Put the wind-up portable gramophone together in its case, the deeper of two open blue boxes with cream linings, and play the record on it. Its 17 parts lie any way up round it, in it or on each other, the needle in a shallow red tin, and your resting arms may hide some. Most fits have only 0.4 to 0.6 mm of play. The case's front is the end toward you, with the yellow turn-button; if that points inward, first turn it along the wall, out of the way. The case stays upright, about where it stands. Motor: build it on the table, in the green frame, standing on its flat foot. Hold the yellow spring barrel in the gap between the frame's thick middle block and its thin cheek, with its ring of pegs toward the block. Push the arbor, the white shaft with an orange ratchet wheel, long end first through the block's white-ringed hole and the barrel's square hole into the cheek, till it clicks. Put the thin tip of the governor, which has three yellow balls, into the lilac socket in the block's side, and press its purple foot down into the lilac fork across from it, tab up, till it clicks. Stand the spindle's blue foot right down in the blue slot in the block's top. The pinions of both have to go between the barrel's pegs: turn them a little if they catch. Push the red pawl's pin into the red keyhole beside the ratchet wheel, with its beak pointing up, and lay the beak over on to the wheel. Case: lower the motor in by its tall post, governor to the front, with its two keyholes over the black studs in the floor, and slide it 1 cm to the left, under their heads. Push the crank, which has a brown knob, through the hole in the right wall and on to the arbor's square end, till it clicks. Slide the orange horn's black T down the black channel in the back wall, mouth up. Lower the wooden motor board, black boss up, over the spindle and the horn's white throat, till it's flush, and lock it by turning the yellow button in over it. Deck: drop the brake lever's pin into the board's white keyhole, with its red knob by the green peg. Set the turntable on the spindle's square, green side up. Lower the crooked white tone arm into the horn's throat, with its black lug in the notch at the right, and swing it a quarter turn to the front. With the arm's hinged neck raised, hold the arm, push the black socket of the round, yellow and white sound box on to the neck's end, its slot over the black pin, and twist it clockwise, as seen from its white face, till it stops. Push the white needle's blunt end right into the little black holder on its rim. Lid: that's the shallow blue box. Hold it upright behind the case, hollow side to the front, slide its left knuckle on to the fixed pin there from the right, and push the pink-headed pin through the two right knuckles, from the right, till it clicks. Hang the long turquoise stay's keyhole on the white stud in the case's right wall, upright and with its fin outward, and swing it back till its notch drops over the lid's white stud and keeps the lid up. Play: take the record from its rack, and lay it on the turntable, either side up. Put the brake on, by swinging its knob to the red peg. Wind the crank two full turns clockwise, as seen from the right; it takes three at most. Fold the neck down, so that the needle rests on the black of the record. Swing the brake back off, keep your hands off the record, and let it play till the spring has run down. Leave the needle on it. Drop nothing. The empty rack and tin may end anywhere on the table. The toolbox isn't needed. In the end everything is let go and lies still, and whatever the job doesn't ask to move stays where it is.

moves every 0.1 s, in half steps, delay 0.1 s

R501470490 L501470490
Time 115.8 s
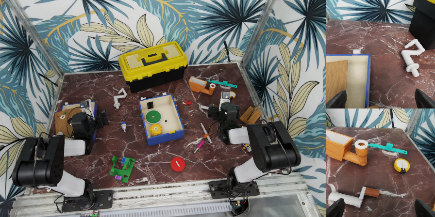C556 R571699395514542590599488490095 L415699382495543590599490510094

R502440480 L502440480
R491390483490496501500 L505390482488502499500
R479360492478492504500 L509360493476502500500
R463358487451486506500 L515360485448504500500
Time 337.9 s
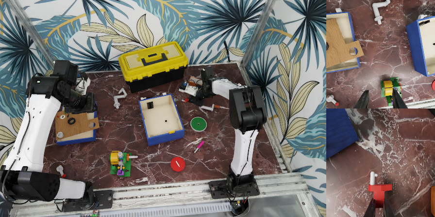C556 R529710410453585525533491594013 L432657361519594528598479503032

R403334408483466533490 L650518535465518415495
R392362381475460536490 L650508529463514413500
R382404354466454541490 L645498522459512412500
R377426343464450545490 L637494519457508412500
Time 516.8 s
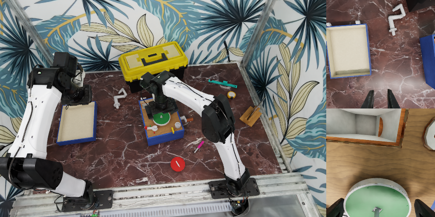C556 R494695375496600502594503534094 L423656371503594533599493511025

R516434499500502502500 L522586626484486477510
R532408507502502504500 L518592620484484477500
R575392514507508507500 L517606610482484476500
R613378521513510509500 L515614604482484478500
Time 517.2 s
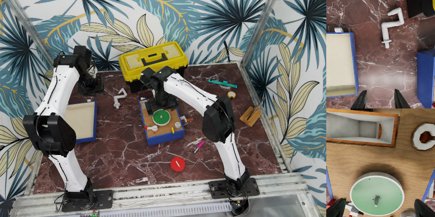C556 R495688377495600504594504533094 L427673392512597520597485518039

R641368514521512512500 L515628588480484478500
R648366506525512512500 L516634578480484480500
R645382490527510510500 L511608557483486483500
R638396483527508508500 L509580541489488487500
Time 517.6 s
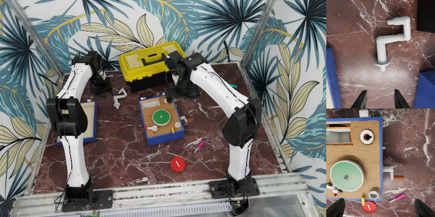C556 R518670381490598516597506523094 L430696406520598508594479527039

R639410469530508506500 L502536520495490492500
R638412463534510505500 L499504512500492494500
R635418449536512503500 L497492510502494496500
R631422441540512499500 L495494508
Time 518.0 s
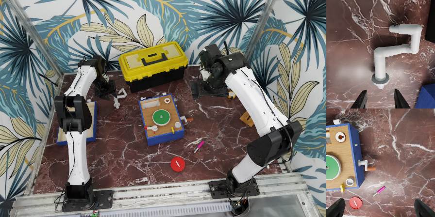C556 R542656377490595531599505515094 L431704409523597505592476531039

R601442446534508499500 L494494505
R572458456528504496500 L494496503
R532474483516498499500 L494500501
R508486499510496501500
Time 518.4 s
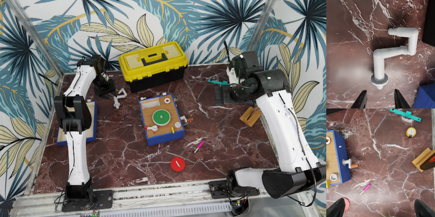C556 R560648367495588546600502508094 L430703409524597507592475532039

R498492506506496500500
R494492505506496502500
R494492503504496502500 L502504500
R494490503504498502500 L502504500
